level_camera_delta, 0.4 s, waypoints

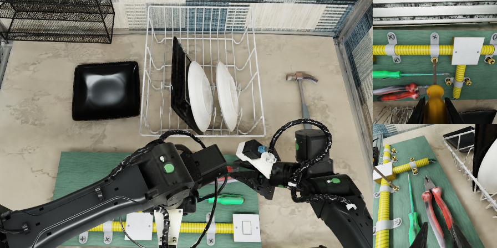R 140 737 218, -80 54 26, 36 9 93, 30. L -20 695 129, -1 100 0, -100 -1 -1, 24. Camera 881, 2 91 42, 100 -2 0

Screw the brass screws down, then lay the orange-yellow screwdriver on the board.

R500500500501500500499 L498503500499501499476
